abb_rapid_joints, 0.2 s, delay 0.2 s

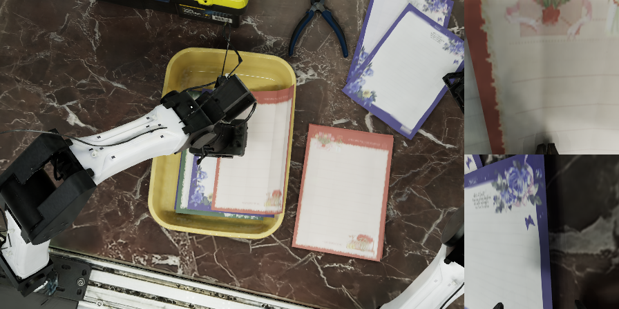R joints -21 131 97 -32 -33 20, 516 -399 31, 49 38 -78, -39 -70 -59, 46. L joints -40 116 79 -36 11 -49, 306 -3 26, 6 -32 -95, 10 -94 33, 0. Camera 74 -53 1078, 20 4 -98, 21 -98 0
T_ROB_R: MoveAbsJ [-20.9,131.2,97.3,-32.3,-32.5,19.8], vmax, fine, tool0;
T_ROB_R: g_MoveTo 45.8;
T_ROB_L: MoveAbsJ [-40.4,116.4,78.7,-36.1,11.3,-48.8], vmax, fine, tool0;
T_ROB_L: g_MoveTo 0.0;

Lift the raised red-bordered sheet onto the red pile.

T_ROB_R: MoveAbsJ [-16.9,122.4,100.8,-46.7,-28.0,16.7], vmax, fine, tool0;
T_ROB_R: g_MoveTo 46.4;
T_ROB_L: MoveAbsJ [-41.5,117.9,74.3,-26.3,16.9,-51.1], vmax, fine, tool0;
